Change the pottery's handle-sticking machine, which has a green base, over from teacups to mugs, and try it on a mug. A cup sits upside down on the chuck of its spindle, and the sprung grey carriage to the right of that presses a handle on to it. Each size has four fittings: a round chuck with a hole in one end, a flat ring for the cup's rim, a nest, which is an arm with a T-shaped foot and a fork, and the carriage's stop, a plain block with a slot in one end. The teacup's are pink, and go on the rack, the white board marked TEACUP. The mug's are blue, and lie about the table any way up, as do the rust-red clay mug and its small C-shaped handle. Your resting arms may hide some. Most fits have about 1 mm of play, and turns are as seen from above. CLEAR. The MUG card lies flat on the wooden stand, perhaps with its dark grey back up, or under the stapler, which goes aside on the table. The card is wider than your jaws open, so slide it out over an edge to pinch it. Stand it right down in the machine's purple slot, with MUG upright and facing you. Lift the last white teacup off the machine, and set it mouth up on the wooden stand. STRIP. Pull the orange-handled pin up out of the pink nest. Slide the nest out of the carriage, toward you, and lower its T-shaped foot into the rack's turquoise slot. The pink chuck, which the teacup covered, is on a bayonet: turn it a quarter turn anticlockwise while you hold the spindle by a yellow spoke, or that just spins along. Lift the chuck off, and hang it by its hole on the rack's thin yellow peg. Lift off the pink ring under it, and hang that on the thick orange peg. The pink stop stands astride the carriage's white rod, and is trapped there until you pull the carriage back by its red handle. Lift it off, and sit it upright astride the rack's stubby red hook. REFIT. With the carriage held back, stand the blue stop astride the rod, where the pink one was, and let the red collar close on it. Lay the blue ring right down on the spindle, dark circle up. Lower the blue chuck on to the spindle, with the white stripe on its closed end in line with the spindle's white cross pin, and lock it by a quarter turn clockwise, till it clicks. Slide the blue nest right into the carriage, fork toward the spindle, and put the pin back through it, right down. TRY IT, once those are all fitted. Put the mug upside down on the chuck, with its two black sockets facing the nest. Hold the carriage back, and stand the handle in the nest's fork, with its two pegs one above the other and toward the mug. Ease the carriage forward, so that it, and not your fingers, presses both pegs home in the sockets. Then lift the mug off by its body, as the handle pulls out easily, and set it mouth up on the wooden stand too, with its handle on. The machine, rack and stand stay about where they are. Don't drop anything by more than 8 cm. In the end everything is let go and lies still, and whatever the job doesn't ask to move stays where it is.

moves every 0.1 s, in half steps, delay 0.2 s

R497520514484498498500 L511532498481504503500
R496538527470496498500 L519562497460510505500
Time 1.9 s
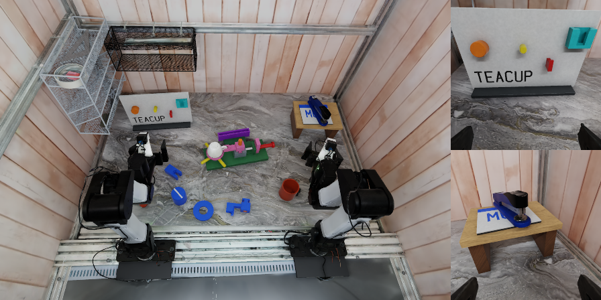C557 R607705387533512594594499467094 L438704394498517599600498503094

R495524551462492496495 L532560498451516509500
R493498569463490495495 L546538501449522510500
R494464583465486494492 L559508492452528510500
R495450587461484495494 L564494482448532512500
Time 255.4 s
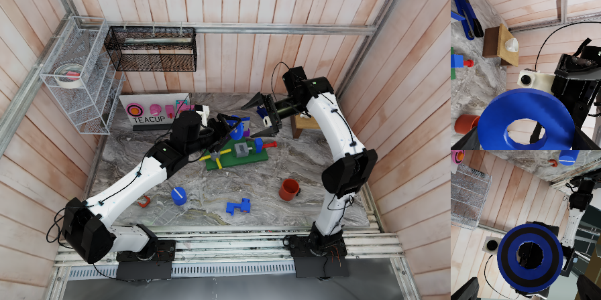C557 R525651374408534481531535411093 L517654375578528556532405503080

L500504500
R502504499
R502504499
R500504500
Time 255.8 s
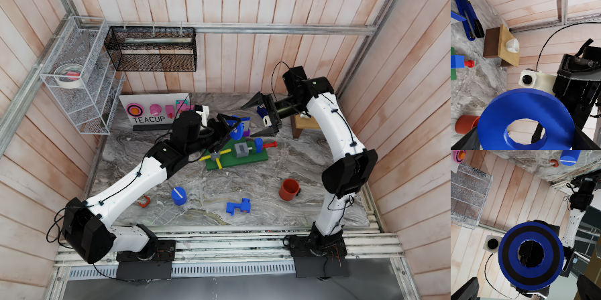C557 R525651374408534482531535412093 L516654375578528557532405503080

hold
hold
hold
R485510495502496499500
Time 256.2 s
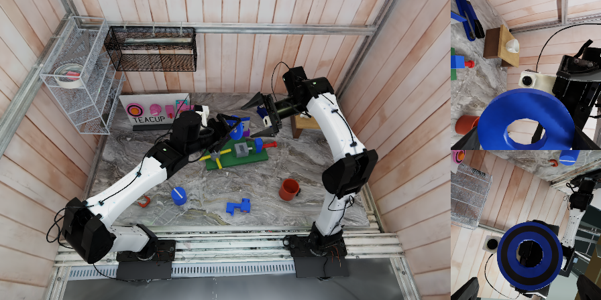C557 R525651374408534482531535411093 L516654375577528557532405503080

R471516493503492501500
R471516493504492499500
R473514496
R477512501
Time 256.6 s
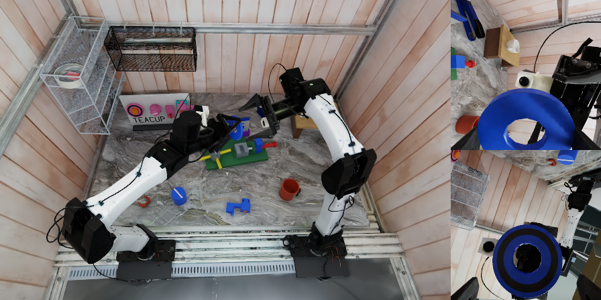C557 R521653372409534478534535413093 L516654375577528557532405503080

R479512504
R481506503
R484504505
R484504505503504498500
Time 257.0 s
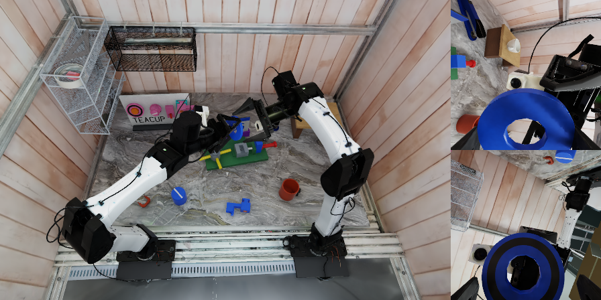C557 R518655371409534476535534413093 L516655375577529557533406504080

R490504507
R490506507
R490506507505504497500
R492506505505502497500
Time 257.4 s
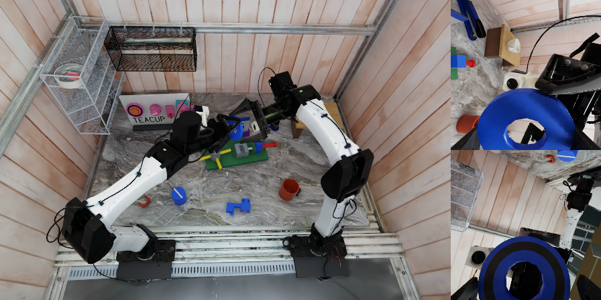C557 R515655371409533477535534413093 L516655375577529557533406503080

R494502506506502498500
R498502508506502498500
R501502509503504498500
R503502508
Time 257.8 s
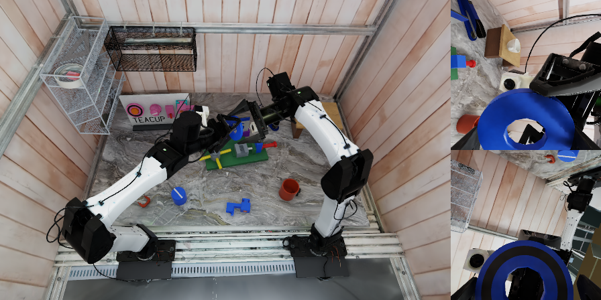C557 R514655371409533477535535413093 L516655375577529557533406503080

R502502506
R502502506
R502502503
R502502503
